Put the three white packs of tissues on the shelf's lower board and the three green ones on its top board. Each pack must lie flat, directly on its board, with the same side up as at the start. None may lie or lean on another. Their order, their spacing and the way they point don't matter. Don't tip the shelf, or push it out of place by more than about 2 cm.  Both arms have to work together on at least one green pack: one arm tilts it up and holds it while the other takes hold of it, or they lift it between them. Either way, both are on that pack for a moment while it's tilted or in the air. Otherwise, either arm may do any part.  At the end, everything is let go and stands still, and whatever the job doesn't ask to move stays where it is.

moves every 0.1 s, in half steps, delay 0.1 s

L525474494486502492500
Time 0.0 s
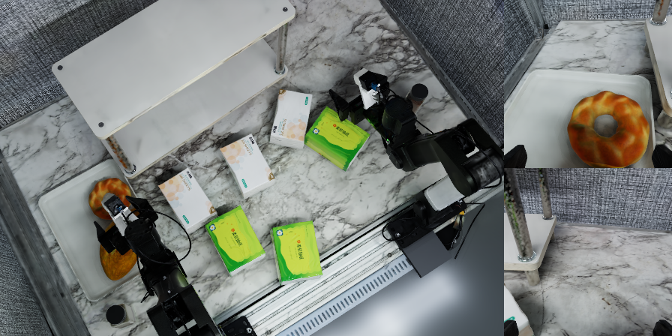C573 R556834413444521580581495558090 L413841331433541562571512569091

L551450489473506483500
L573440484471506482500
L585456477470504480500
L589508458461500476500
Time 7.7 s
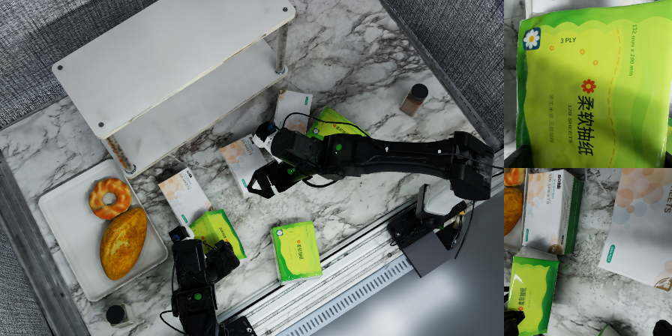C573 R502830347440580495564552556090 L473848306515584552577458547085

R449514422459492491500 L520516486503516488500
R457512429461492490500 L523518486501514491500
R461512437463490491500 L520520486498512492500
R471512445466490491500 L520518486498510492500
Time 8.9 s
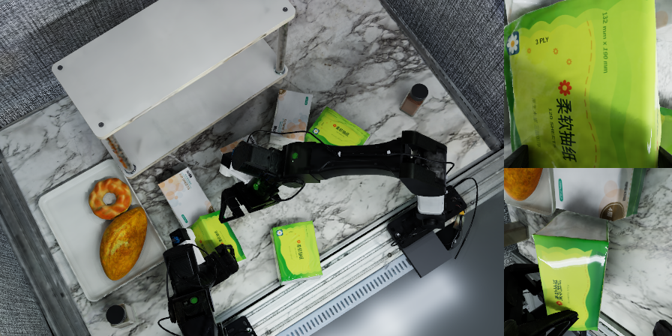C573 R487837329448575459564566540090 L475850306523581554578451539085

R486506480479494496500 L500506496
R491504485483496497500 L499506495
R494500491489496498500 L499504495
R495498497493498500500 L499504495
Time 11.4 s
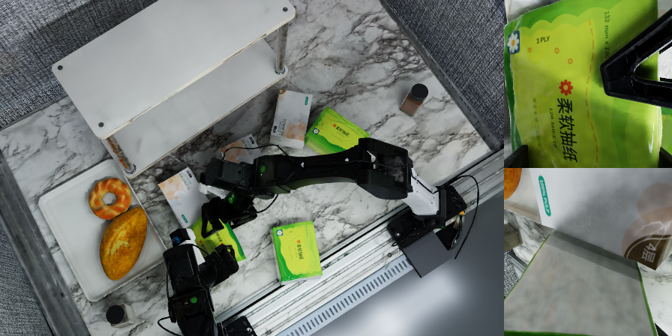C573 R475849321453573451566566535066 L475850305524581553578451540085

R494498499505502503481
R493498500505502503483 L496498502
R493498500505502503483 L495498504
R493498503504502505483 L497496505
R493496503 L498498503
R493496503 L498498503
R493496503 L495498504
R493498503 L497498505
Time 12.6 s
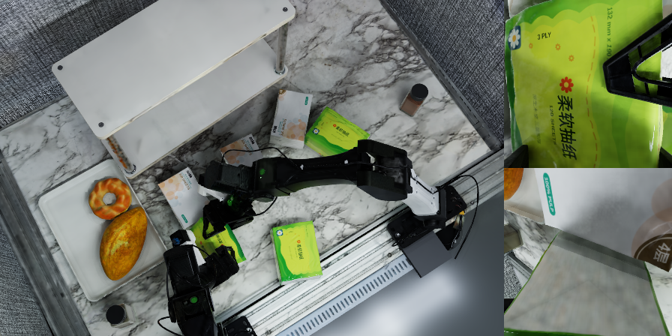C573 R474849320452574452566566535057 L475851305524582552577451541085

R498494503 L501492503502502501506
R499494502 L502488501502502501506
R501494503 L498470492
R501492503 L496448484
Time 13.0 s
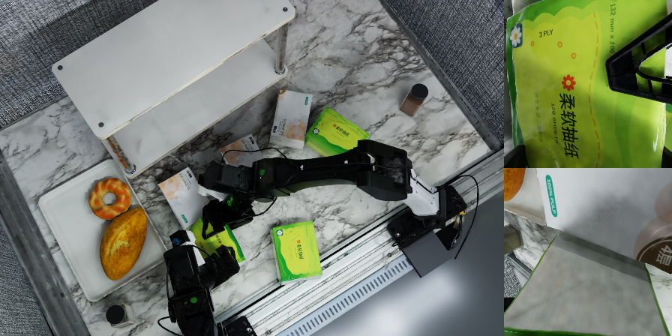C573 R474849320451573453566566535057 L475851304523583551578453541090

R503490502 L489426472
R510488504 L482410468507502497500
R515486502497498493490 L482406472508504498500
R516486500496498495490 L495424492514508497500
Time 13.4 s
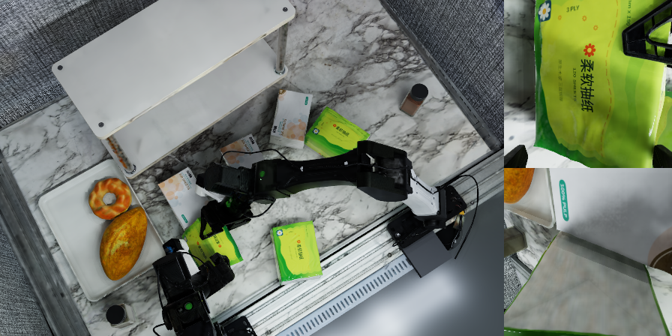C573 R473849320449573454564568536057 L471845297520586547576456548090

R520478503497498493490 L501430498515512498500
R522470502497498493490 L498432503518510497500
R522466502496498495490 L488426509522508499500
R522464499496496495490 L489428514523508500500
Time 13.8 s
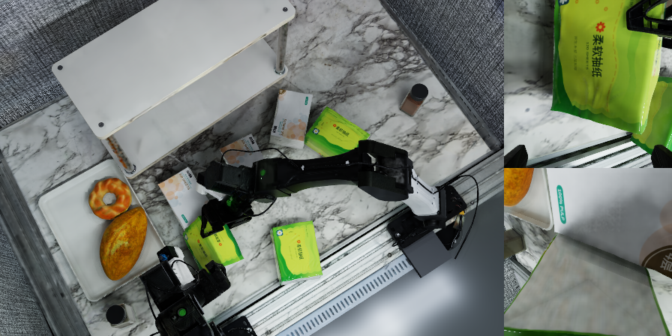C573 R473848321450574455565567537057 L470839291522587544576456548090

R518462497495496497490 L492436516522508502500
R518464497493496496490 L493442519522508502500
R516462496492496498490 L491444523522506502500
R515462495492496498490 L488446523522506502500
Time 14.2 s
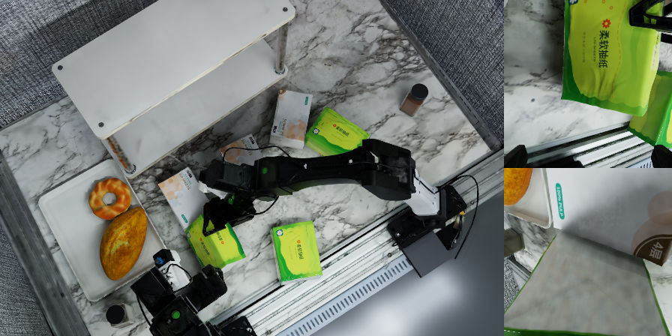C573 R475847322451575456566565537057 L469835289523587544576456547090

R513458494493496500490 L488446523523504505500
R511458493493496500490 L487444525523504505500
R510460492493496500490 L488450528525504506500
R510464492493496500490 L488454530523502505500
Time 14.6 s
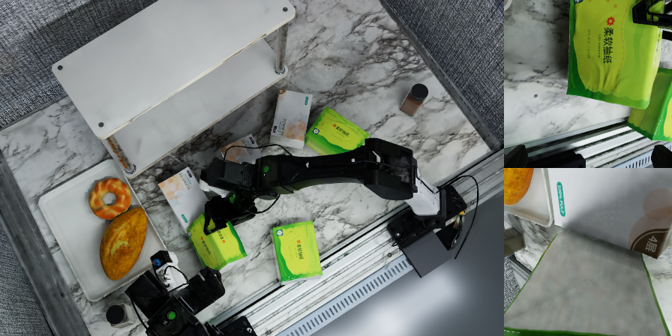C573 R475846323451575456566565537057 L469833288524587544577455546090

R510468492491496499490 L490460531523502505500
R510468492491496499490 L489460533523502505500
R510468492491496499490 L488460535525500506500
R508470491493496500490 L488460535525500506500
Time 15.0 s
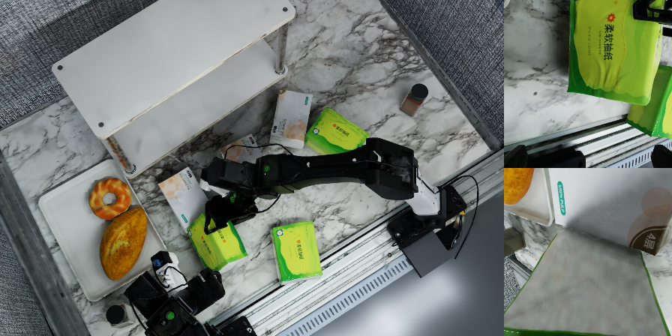C573 R476845323451575456566565537057 L469832287525586544577455545090

R505476489493496500490 L488466530520500505500
R504488490496496500490 L491476523516500505500
R502500492 L494488513510500504500
R502506497 L496496507
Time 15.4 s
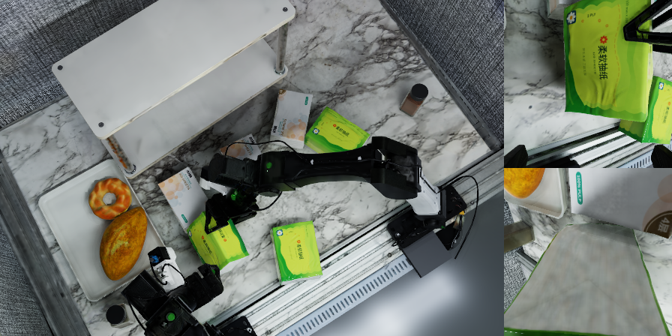C573 R476841322451573453565567536057 L468828291524583550578453541090

R501506498
R498506499
R498506499
R498506499
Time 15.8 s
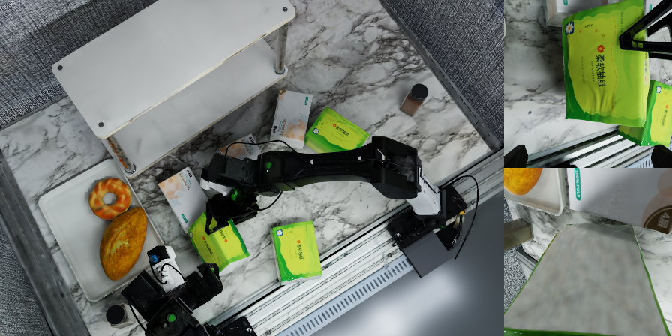C573 R477841322451573453566566536057 L467827292523582552578453540090

R498504499
R498504499
R497504501
R499504502
R499504502
R499506502
R520484505504508509490
R540462511508516517490
R548454513509520520490
R543428526509524527490
R531420533511524532490
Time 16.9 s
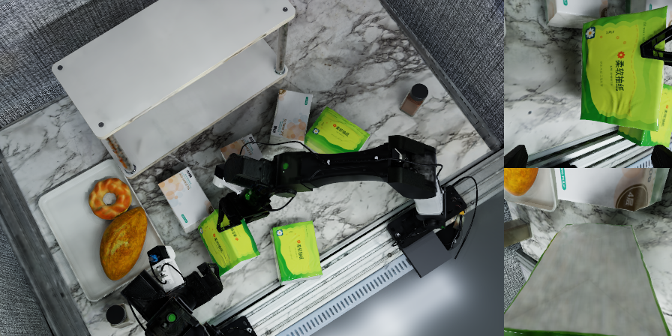C573 R484838323446572457564568535057 L467827292523582552578453540090

R539432540511526528490
R541438548509528527490
R541438556509528527490
R541438563509528527490
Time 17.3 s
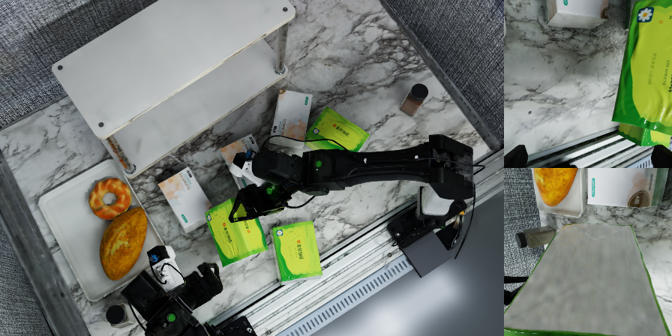C573 R491826327432565466557576533057 L467827292523582552578453540090

R538436568509530527490 L507488511503496507500
R536436567509528527490 L513476524509492512500
R535440566508528526490 L515464537515490521500
R535440569508528526490 L517470557517484522500
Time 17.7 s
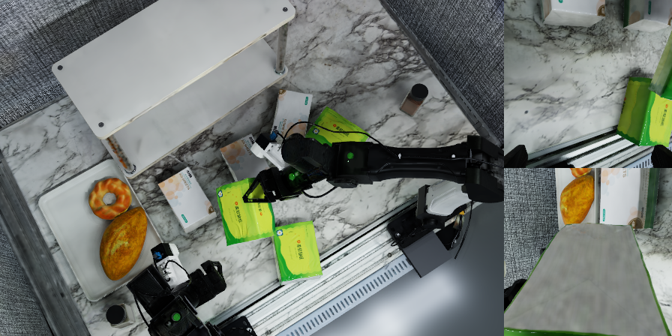C573 R498815336421557477550581530057 L470826293522583552580454539090

R534442570508528526490 L517480576516480519500
R534442570508526526490 L516492589514476516500
R532440571508526526490 L510500598515470514500
R531440573505526526490 L508502601518468513500
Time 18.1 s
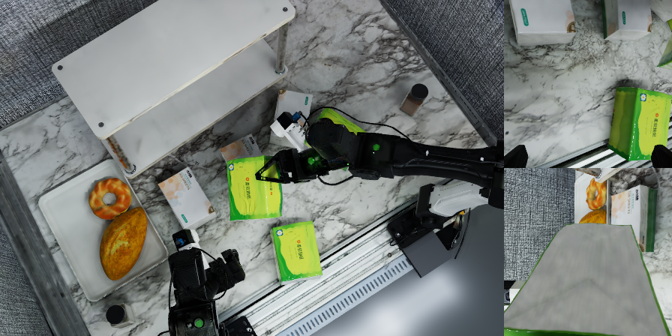C573 R504805345413547489543586528057 L478824301516581556585460534090

R529442572505526526490 L512500603520470513500
R529442572505526526490 L515500605522474514500
R527442571504526528490 L520498606525476513500
R527440571504524528490 L523498603525480513500
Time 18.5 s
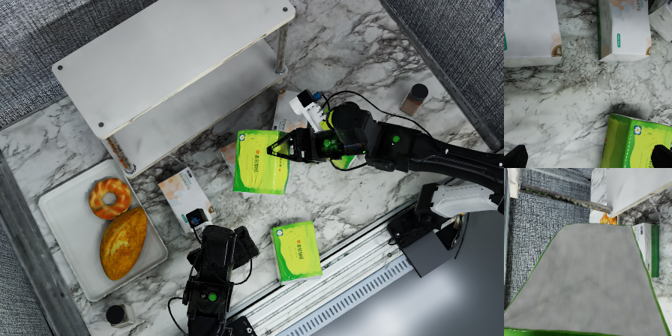C573 R509796356407537501536590525057 L483827314507581558585465539090

R524438571503524530490 L524498602526482511500
R523436570503524530490 L524496602526484511500
R522436567502522532490 L526494603526486511500
R521434569502522532490 L530494605526488511500
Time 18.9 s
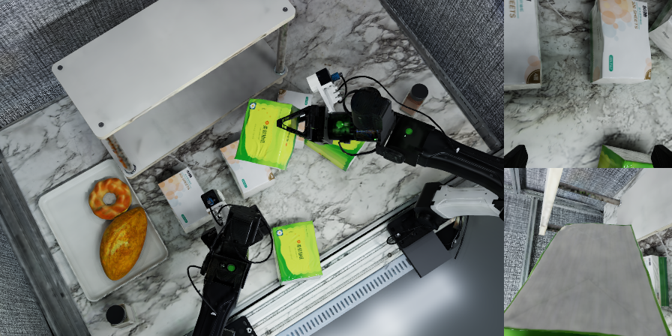C573 R514787368404526514528593523057 L487833326498581559585471543090

R522430572501524533490 L532488609529490511500
R520428571502524534490 L532488609531490510500
R516424573502524534490 L525498604532490513500
R512422576502526534490 L519506603533488515500
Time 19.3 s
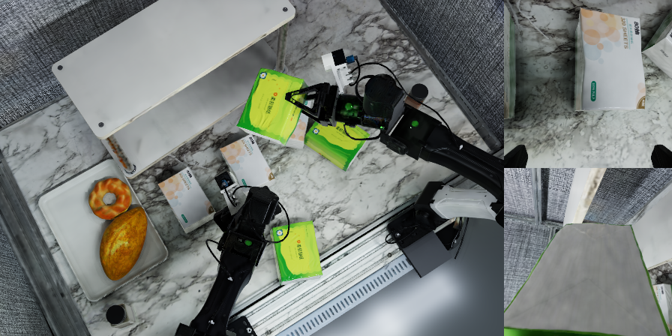C573 R517780379404515525520596520057 L492839339491578562586475544090

R510422576501526533490 L515508598533488515500
R505422583498528534490 L510490576529492511500
R507420589497532536490 L507472554525494506500
R505426583498532534490 L506460536522496502500
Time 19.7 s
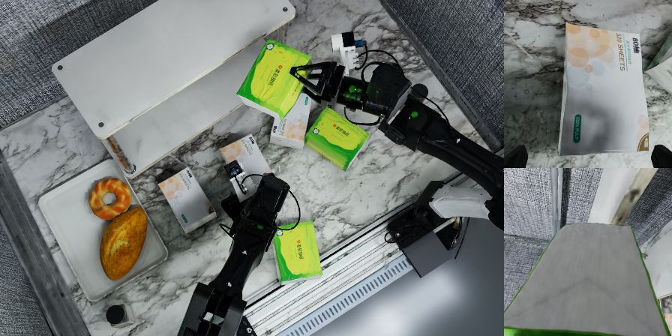C573 R518773389407504535511598517057 L493845349483573566586478546090

R502432585495536532490 L507464527518498502500
R499434591493542531490 L505472519513498501500
R501444578493536526490 L505476515511500502500
R498458576491542523490 L506480513511500502500
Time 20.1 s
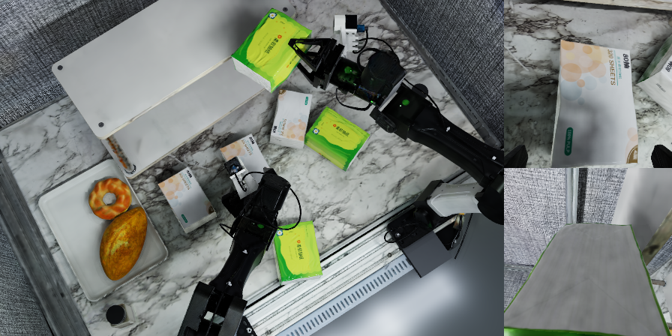C573 R517766401413497548503599512057 L494843351482569570585476546090

R493470573486546519490 L505484510506500501500
R483488574488538516490 L502490504
R481508566493526512490 L501496503
R487522555496516510490
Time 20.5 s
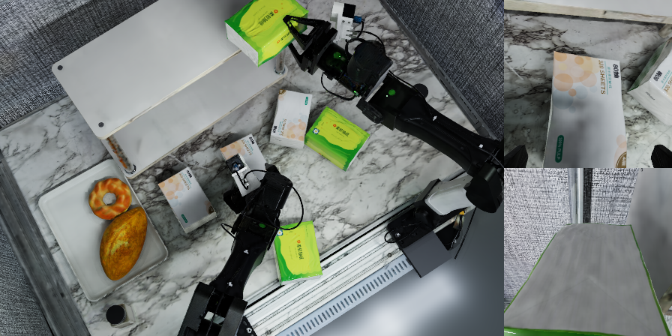C573 R514764410422496562500600506056 L494840353482567572585474545090

R492520540499512509490 L499504497
R498508529503510511490 L499504497
R503504525504508512490 L499504497
R503508523504508512490 L499504497
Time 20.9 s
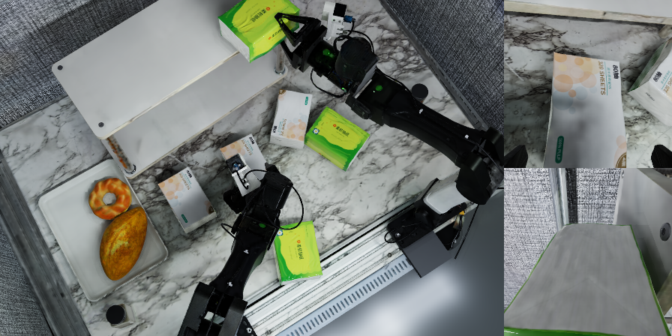C573 R511769414423498564501600504056 L494840353482566572586474545090

R504518521502508508490 L499504497
R504526516500506507490
R506526513500506507490
R506522513500506507490
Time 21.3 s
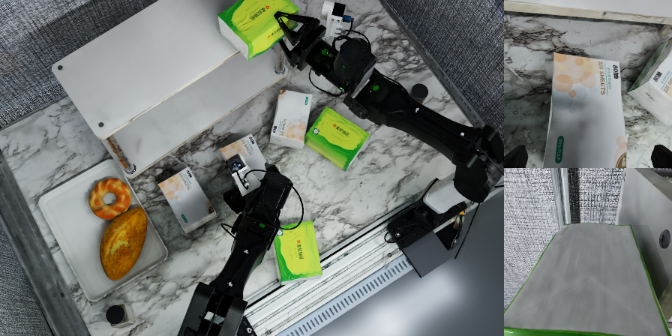C573 R511770415424496564499600506056 L494840353482566572586474545090

R508516510500506507535
R512510507500506507535
R512508507499506506524
R512516507496506502500
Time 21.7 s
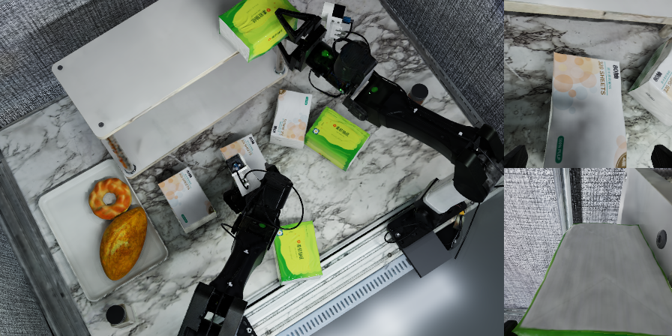C573 R511770415424493564496600507089 L494840353482566572586475545090

R512522507496506500500
R511522509496506500500
R509522508496506500500
R510522506496506500500
R509518508496506500500
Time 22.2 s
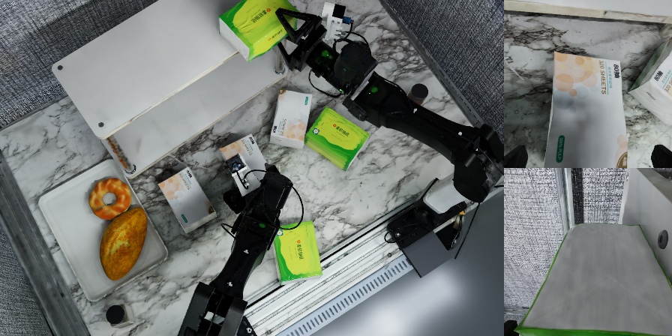C573 R511771415424492564496600507090 L494840353482567572586475545090

R509510505497506501500
R507500504
R503498502
hold
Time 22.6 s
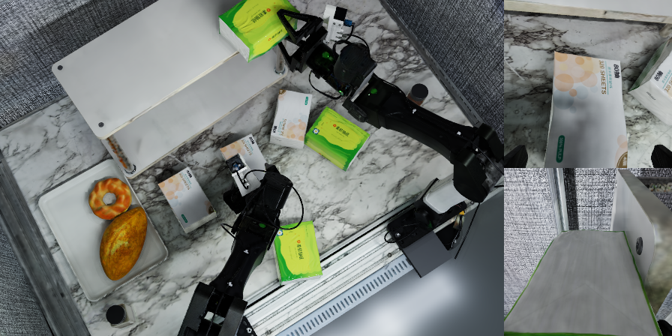C573 R512773416426494566496600505090 L494840353482567572586475545090

hold
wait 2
R500498496500510500500 L494524517
R502500492499522502500 L487546537500502500500
R502500492499526502500 L485556544
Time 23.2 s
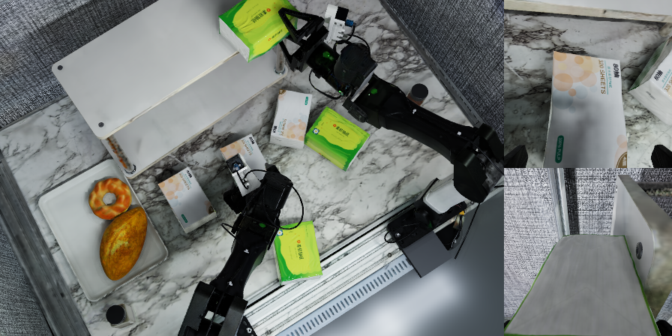C573 R513773417428493569496600505090 L494842354482567572586475545090

R504504486497534501500 L485552544
R515506488496542502500 L490538543508504498500
R522508483495548501500 L503522542510504499500
R530508481495552501500 L509514538506502501500
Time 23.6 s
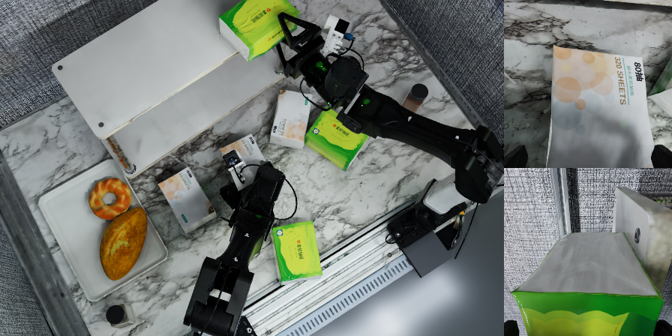C573 R512772413439493579495600505090 L492852358482569570586477545090

R540510477495556501500 L516506531503502507500
R547510473493558500500 L521498531503500511500
R541484476494544499500 L519506523497500520500
R532454482497528498500 L516516517491500527500
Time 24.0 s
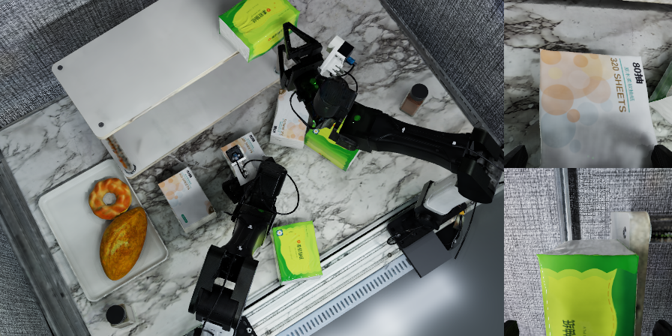C573 R516773408459494591494600504090 L493854362481568571587478544090

R508428484498516496500 L506528509486498531500
R483414478499508497500 L499530506486496534500
R476446478498504492500 L493520503491496527500
R453492509497502486500 L491512499492498521500
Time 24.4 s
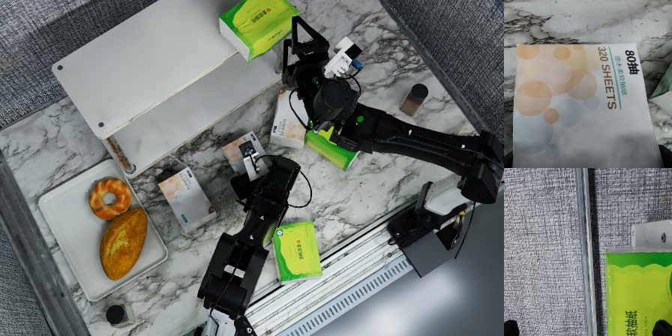C573 R518759404468491594488599506090 L496858364473570567589492544090

R431532540495502478500 L490502501496498514500
R423542545495500478500 L492496505500498512500
R431542552495498481500 L491496506501496510478
R439534554498496485500 L492498505502496508478
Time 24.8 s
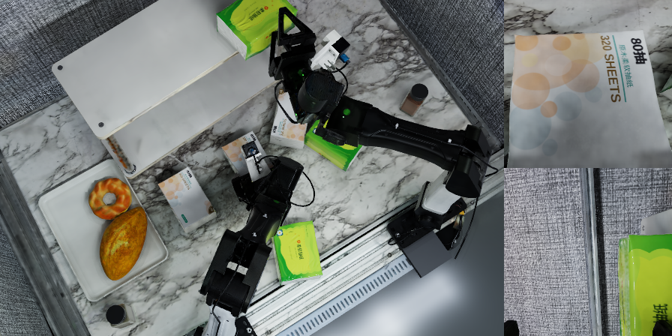C573 R512758408470492595490599505090 L496859363470570565590498544086

R437526560498494487500 L492498505502496508486
R432528561497494489500 L492496505501498505491
R461516518497492489500 L493488503501498505491
R492504474496492488500 L493480503501498505491
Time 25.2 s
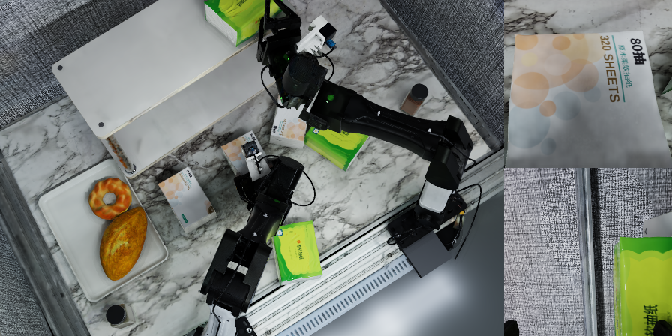C573 R506759417471492596491599505090 L496859364469570565590499545078

R518490443497492489500 L493470503
R522486445496494491500 L493470503
R518490455498486480500 L494440506
R511508471497480463500 L496412507
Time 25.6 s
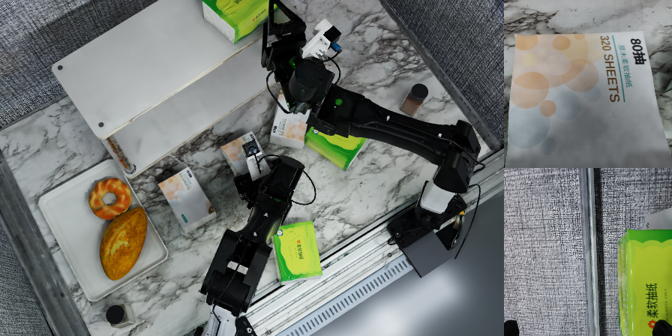C573 R509755411468492595491599505090 L495859363468571563590501544078

R503532476494476452500 L483388516508492502490
R497540475495472447500 L473374525513488501490
R496544479494474452500 L465386526512486503490
R498550480495474450500 L445408529511482505490
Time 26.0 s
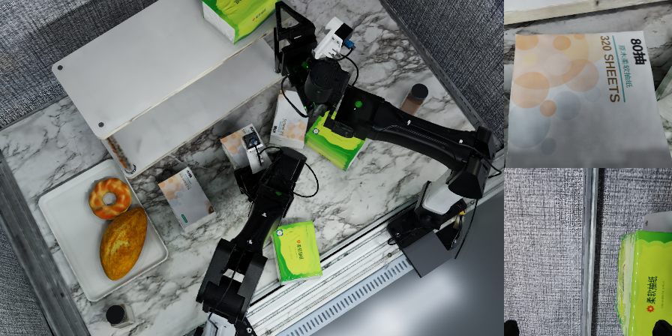C573 R512753407460497592503600504090 L495847365467570563589501545078

R500552481496474453500 L431422533509482505490
R501552479497474456500 L430430534509484505490
R498544485496480465500 L449440530509488505490
R493536489498484473500 L461452530510490504490
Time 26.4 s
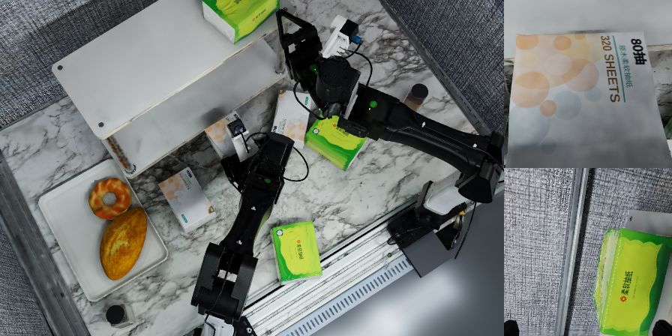C573 R514756405452505587519598505090 L486838369461569561585501552077

R488532493498490480500 L468462530510492504490
R489528495498492485500 L467468531510492504490
R490524496497494486500 L466474533509492505490
R492522498498494487500 L471480529507492504490
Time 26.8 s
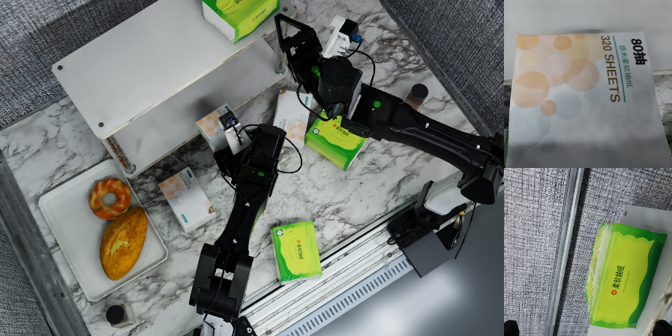C573 R514758404449508585524597505090 L482835373459568561584501555077

R494518499499496490500 L476480528507494504490
R496512500499498495500 L477478526508494502490
R497508501 L475476525508494502490
R497506501 L475476525508492502490
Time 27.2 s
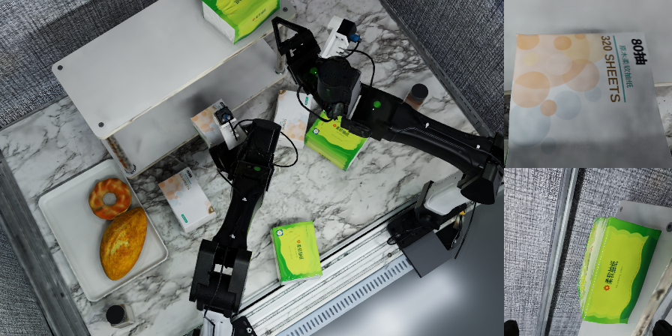C573 R513760404447511584528596505090 L480834375458567561583502556077

R499504502 L479478522508494502490
L486480519508494502490
L489482514508496502490
L490482513508496502490
